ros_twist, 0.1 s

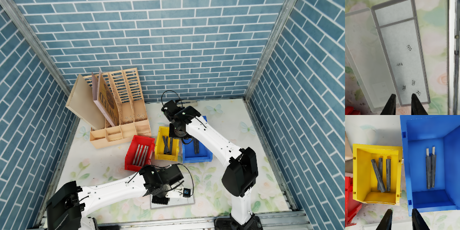R 370 -84 178, 33 -1 -95, -10 -99 -3, 24. L 133 -2 79, 4 -15 -99, -98 18 -7, 18. Camera -61 -36 888, 62 -2 -79, -6 -100 -2

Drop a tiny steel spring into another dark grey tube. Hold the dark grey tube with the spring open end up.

right_twist: {linear: {x: 0.014, y: 0.119, z: -0.080}, angular: {x: 0.11, y: -0.03, z: -0.08}}
right_gripper: {position: 0.024}
left_twist: {linear: {x: -0.014, y: 0.012, z: -0.021}, angular: {x: 0.12, y: 0.03, z: -0.02}}
left_gripper: {position: 0.019}
